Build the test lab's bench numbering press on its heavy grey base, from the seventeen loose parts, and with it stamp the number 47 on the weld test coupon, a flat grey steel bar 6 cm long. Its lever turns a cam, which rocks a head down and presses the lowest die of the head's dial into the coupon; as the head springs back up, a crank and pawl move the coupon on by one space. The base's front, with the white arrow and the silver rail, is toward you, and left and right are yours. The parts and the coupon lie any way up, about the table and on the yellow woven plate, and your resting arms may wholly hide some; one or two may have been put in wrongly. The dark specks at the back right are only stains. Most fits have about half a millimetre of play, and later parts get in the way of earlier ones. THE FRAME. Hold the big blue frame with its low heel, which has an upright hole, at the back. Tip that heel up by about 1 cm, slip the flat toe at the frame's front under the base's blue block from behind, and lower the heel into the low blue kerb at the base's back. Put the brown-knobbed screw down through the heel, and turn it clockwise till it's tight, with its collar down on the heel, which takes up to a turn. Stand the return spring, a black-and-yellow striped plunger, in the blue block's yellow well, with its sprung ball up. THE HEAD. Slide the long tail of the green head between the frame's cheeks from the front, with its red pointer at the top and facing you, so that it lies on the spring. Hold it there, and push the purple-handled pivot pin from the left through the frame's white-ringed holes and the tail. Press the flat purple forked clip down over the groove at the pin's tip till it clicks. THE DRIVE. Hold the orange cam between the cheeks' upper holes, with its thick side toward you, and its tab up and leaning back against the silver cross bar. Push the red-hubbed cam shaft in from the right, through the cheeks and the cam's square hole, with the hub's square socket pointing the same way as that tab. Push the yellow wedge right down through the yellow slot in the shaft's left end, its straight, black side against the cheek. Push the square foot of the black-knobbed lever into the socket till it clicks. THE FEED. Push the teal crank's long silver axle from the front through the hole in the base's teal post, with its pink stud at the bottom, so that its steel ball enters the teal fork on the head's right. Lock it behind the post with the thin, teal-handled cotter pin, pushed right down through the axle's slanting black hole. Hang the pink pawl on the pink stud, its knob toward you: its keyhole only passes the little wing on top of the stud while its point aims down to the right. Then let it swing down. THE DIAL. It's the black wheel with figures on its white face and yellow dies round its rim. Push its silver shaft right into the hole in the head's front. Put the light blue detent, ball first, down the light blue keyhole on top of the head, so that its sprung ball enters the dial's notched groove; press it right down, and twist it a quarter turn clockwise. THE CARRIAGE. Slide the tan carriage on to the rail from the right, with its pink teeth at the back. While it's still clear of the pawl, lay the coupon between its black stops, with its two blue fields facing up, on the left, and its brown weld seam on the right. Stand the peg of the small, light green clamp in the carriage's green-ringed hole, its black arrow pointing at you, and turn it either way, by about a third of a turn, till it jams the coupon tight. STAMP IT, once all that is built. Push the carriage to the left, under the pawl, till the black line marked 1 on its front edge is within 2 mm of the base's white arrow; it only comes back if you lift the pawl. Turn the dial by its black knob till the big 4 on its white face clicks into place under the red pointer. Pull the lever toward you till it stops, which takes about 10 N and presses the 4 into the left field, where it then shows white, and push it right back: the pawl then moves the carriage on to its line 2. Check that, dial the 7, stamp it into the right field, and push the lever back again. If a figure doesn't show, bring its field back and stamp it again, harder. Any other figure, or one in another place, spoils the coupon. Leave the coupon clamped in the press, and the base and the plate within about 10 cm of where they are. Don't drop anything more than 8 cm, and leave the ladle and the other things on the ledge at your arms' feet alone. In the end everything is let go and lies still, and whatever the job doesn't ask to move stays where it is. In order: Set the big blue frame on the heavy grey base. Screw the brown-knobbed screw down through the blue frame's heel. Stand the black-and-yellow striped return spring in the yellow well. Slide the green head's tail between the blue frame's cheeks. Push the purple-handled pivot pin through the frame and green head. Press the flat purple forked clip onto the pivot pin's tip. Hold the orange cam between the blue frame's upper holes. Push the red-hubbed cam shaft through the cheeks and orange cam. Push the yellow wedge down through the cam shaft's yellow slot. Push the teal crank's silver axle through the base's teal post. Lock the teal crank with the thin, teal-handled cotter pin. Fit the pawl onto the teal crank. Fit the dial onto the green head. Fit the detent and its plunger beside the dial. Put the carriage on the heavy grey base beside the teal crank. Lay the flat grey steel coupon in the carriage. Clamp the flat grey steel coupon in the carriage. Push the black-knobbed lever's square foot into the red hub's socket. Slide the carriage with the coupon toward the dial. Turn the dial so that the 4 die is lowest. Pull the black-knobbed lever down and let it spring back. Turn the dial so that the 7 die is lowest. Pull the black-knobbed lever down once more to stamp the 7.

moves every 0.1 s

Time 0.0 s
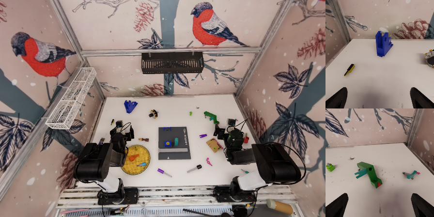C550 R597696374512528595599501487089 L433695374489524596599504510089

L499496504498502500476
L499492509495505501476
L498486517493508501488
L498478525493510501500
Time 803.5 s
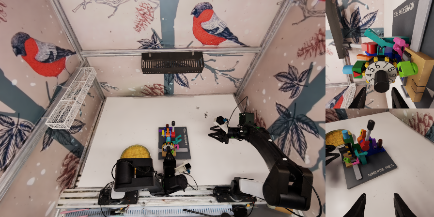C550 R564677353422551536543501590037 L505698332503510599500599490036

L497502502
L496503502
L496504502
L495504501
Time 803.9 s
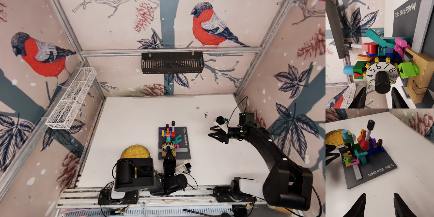C550 R564677353422551536543501590037 L505698332502510599500600490036

L496504500
L497501500
hold
hold
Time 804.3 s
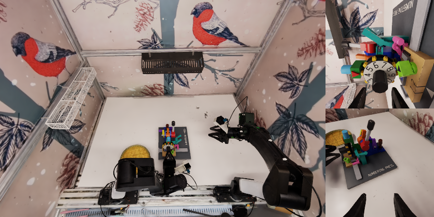C550 R564677353422551536543501590037 L505699332502510600499600490036

hold
hold
hold
hold
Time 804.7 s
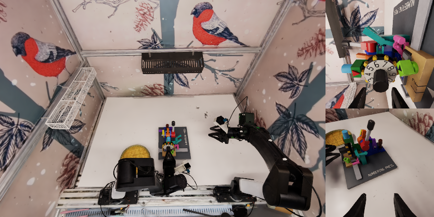C550 R564677353422551536543501590037 L505699332501509600499600491036

hold
L501501503
L501502507
L502503509
L504502509
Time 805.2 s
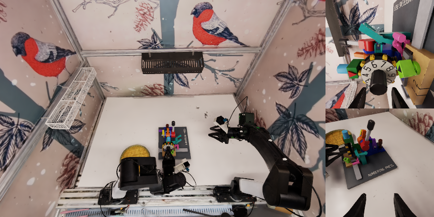C550 R564677353422551536543501590037 L503700334498508600498600491036

L507500508498502499500
L508499508498503498500
L509499506498504498500
L510499506499505498500
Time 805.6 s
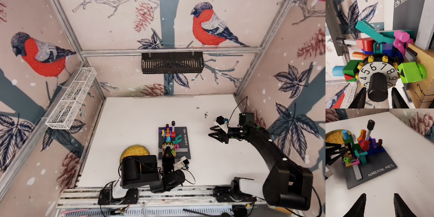C550 R564677353422551536543501590037 L503700337497509600498600491036

L510500507499505498500
L509500506499504499500
L508499504499504499500
L509499501499505498500
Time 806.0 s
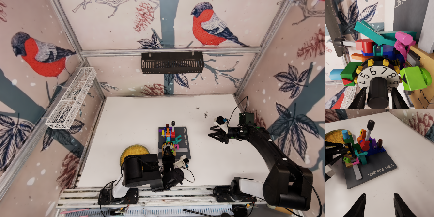C550 R564677353422551536543501590037 L503700338497509600498600491036

L509500500498505498500
L508500500498504499500
L507501500498504499500
L506500500499503499500
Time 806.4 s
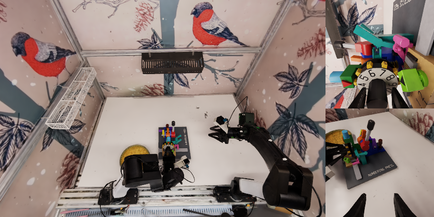C550 R564677353422551536543501590037 L504700338499509600497600490036

L505498500499502498500
L504498500
L503497500
L502496501
